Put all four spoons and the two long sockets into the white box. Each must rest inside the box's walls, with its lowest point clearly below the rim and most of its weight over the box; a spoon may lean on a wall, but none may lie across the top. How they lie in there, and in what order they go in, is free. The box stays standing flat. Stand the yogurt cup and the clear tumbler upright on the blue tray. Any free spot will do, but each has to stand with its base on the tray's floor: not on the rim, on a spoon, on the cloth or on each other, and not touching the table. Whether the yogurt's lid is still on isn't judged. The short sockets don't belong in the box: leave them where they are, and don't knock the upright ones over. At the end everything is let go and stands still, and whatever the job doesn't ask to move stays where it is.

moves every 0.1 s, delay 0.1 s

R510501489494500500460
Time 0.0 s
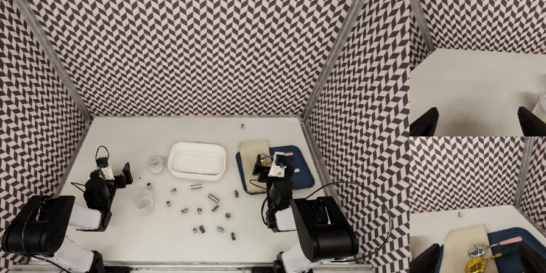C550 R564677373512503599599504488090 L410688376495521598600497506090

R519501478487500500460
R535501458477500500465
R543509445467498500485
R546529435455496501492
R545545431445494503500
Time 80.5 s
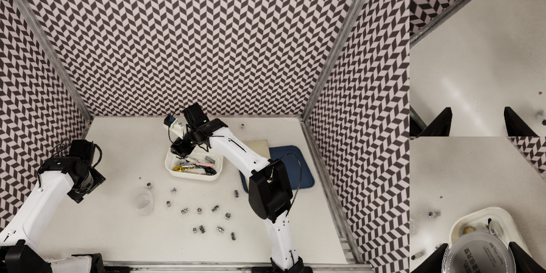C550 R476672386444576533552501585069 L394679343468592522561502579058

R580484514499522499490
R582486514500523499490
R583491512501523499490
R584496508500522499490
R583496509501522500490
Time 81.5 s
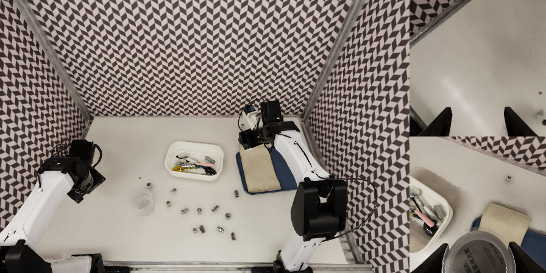C550 R550670393477579557594502535069 L394679343468592522561502579058

R582494511503521499490
R582499511503522499490
R581504512503523499490
R564529514503517499490
R549554515502511499490
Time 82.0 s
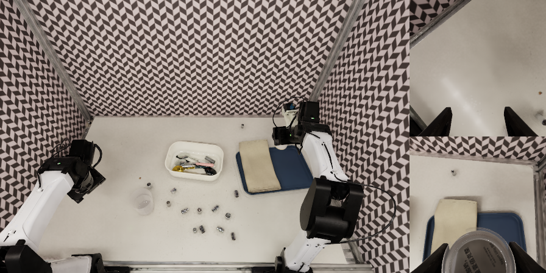C550 R583670393496577563600501504069 L394679343468592522561502579058

R526573512500505500490
R511579510
R504558512
R503537515506499498490
R503520516508499498490
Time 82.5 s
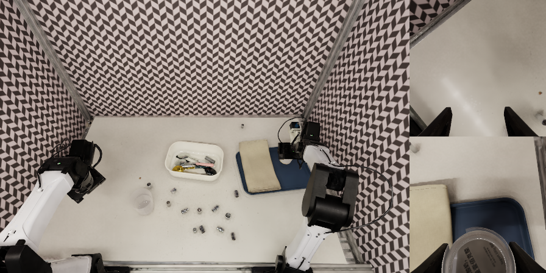C550 R589697392498581559600503499069 L394679343468592522561502579058

R503516514507499498490
R502519511504499499490
R501523508
R500519506
R500515504
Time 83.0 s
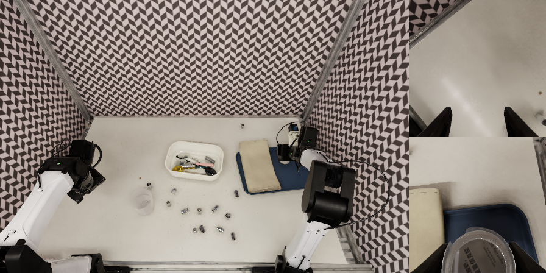C550 R590701395499578563600501499069 L394679343468592522561502579058

R500510504
R500509504
R499510503500499500522
R499510502499499500522
R499510501499499500515
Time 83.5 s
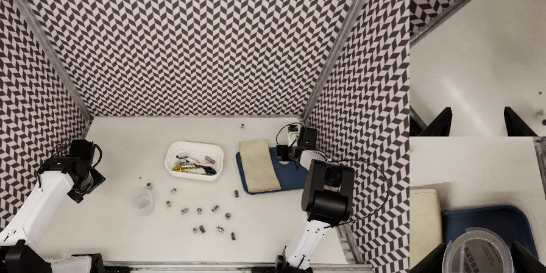C550 R590701396500576565600501499082 L394679343468592522561502579058

R498510498
R498507498
R498504497
R498502498
R498502498
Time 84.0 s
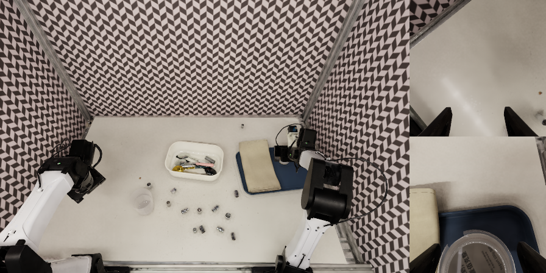C550 R590704396499577564600501500090 L394679343468592522561502579058

R499502498
R499502498
R499501499
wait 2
R499490490
R500478481
R500458471500498500500
R502433469503496500500
R480434470506488500500
R455451469505480501500
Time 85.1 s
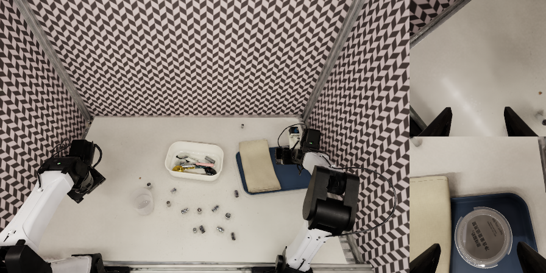C550 R589691387497577564600501504090 L394679343468592522561502579058

R430475466502478501500
R415491462499479502500
R414493462500483501500
R420488465503487501500
R425486469504489501500
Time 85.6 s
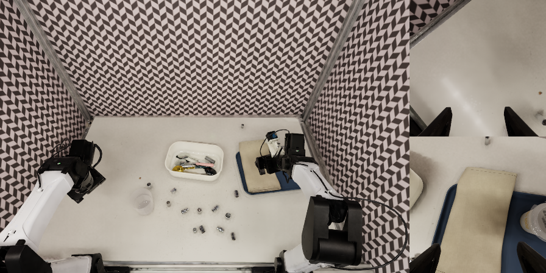C550 R559688375478577559595503532090 L394679343468592522561502579058

R428487471505490501500
R429488473505490501500
R430488474505490501500
R430487475506490502500
R429486476507490503500
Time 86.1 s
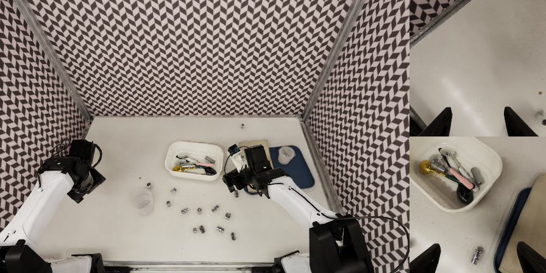C550 R521688359461577550582504558090 L394679343468592522561502579058

R429486477507490503500
R428486478506490503500
R426488481505492503500
R422484484506494504500
R420481485507495506500
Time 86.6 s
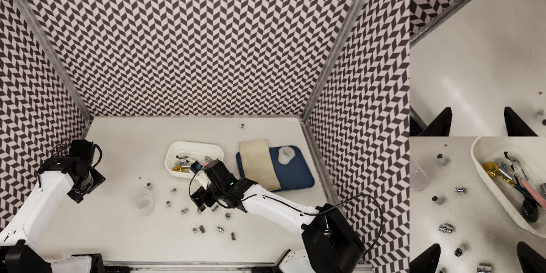C550 R489690344451578539565503576090 L394679343468592522561502579058

R419480485507495507500
R423483486506494507500
R425485487506493507500
R443488493506492506500
R457490497505492506500
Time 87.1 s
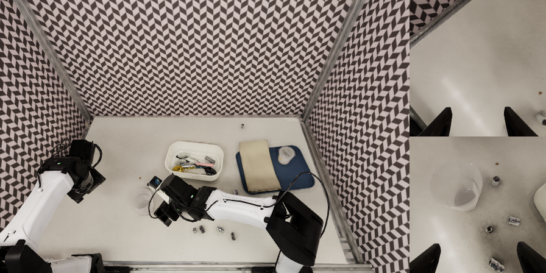C550 R459691333443576532551502586090 L394679343468592522561502579058

R476488504505495506500
R485484507504498506500
R488482507504499506500
R490482507504500506500
R490482507503500506500
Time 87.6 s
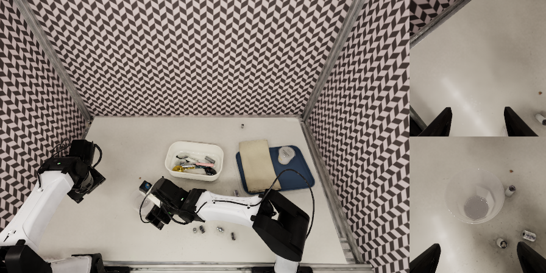C550 R455692333441575530547501588090 L394679343468592522561502579058

R491482507503501505500
R492484507503501505500
R495488505502501503500
R499494503
R500497502
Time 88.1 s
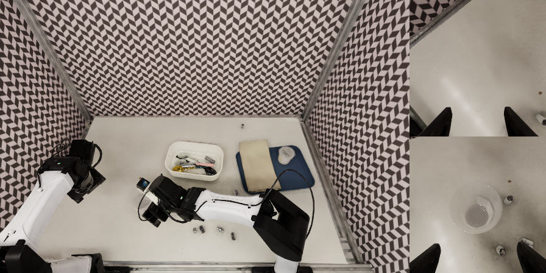C550 R452688334438572532547501588090 L394679343468592522561502579058

R501498501
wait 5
R494509502
R487517504
R480525507
R477532509
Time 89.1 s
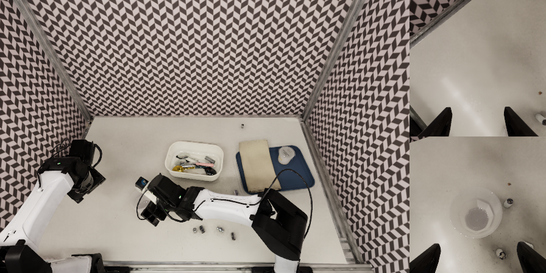C550 R451689335438571532547501588090 L394679343468592522561502579058

R477532509
R475528510
R475523510
R476522509
R484517505
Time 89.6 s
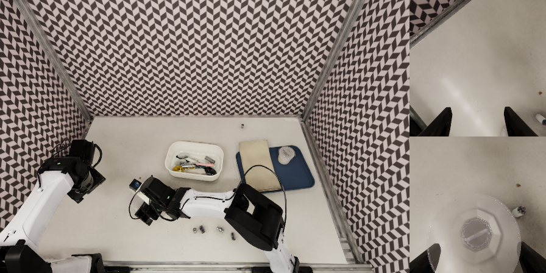C550 R442700340439572532547501588090 L394679343468592522561502579058

R491512502
R496507500
R496506500
R497506499
R497507499
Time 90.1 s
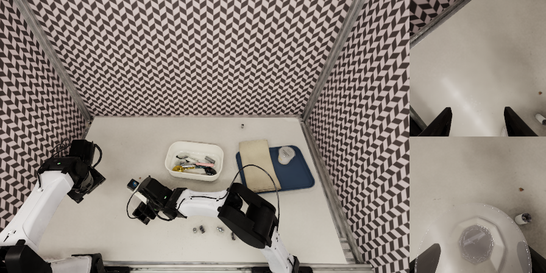C550 R440702341438571533547501588090 L394679343468592522561502579058

R498506498500500500478
R499504498500500500478
R500501499500500500488
R501502499500500500490
R501501500500500500490
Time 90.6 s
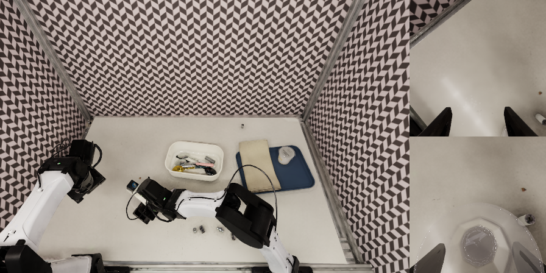C550 R439703340438571533547500588078 L394679343468592522561502579058

R501501500500500500490
hold
R501502499
R501493499
R501485499
R501486499
R501486500
R501486500
R501486500
R501485500
R501486500
R501486500
